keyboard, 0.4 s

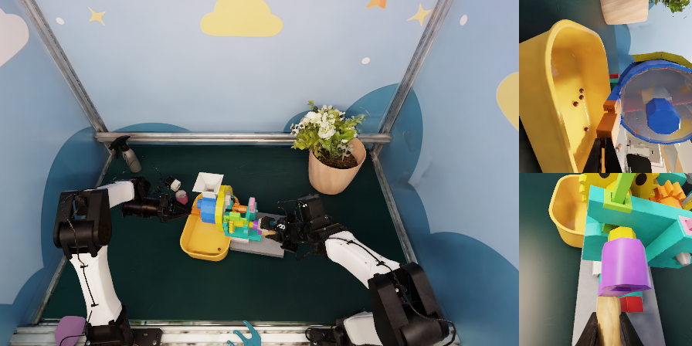R 37 789 400, -72 63 29, 16 -26 95, 21. L -239 803 488, 97 25 3, 25 -95 -17, 5. Camera 898, 0 77 63, 100 0 0

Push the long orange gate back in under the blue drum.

R> a2 f1 s1 z25 L> f1
